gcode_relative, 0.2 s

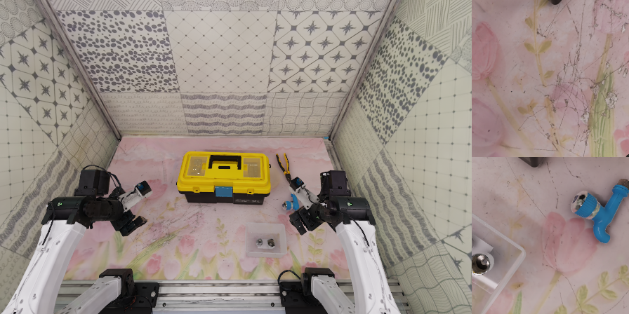R 194 -277 194, 40 18 -90, 54 -84 7, 92. L 203 271 199, 42 -23 -88, -74 -64 -19, 91. Camera -140 -52 873, 65 -1 -76, 0 -100 0

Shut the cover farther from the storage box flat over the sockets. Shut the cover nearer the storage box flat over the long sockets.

T1 G91 G1 X-3.5 Y-1.3 Z-2.2 A0.0 B-0.4 C-0.5 S92.4
T2 G91 G1 X-3.3 Y1.9 Z-2.5 A-0.1 B-0.2 C1.2 S92.4
